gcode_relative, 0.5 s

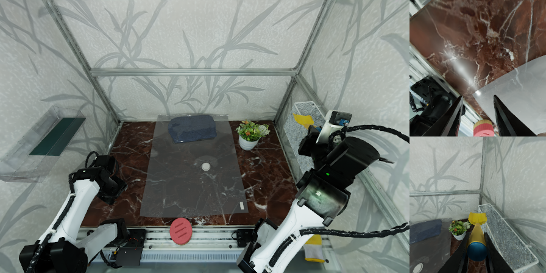R 219 -407 495, 96 -26 -13, -26 -97 4, 24. L 156 329 123, 10 6 -99, 86 -50 5, 51. Camera -129 -69 883, 64 1 -77, 0 -100 -1

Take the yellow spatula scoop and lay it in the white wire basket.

T1 G91 G1 X0.1 Y-112.9 Z12.4 A1.3 B3.1 C-3.6 S0.0
T2 G91 G1 X-83.6 Y108.0 Z-16.4 A0.5 B0.9 C19.5 S52.4
